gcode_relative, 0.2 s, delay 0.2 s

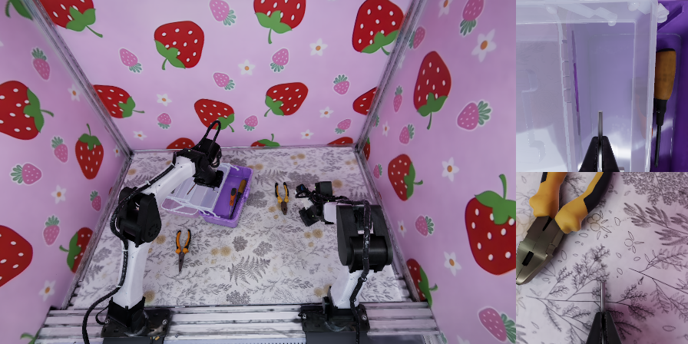R 367 -268 14, 44 24 -86, 48 -88 0, 3. L 475 95 89, 28 -9 -95, -28 -96 1, 3. Camera -121 -100 900, 63 2 -78, -2 -100 -3

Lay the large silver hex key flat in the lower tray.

T1 G91 G1 X0.0 Y0.0 Z0.0 A0.0 B0.0 C0.0 S0.0
T2 G91 G1 X-0.4 Y0.1 Z-0.7 A0.0 B0.1 C-0.1 S0.0
